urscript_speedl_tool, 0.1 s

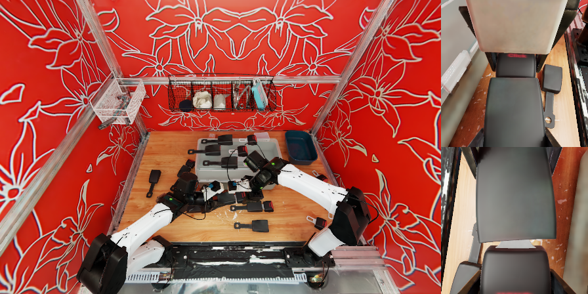R 99 740 340, -43 90 -8, -16 1 99, 53. L 2 734 324, 88 45 17, 20 -3 -98, 48. Camera 887, 0 76 65, 100 0 0

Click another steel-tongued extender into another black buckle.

speedl(in_tool([-0.043, 0.004, -0.025, 0.01, 0.03, 0.00]), a=5) # right
rq_move(225) # right
speedl(in_tool([0.000, 0.000, 0.000, 0.00, 0.00, 0.00]), a=5) # left
rq_move(242) # left
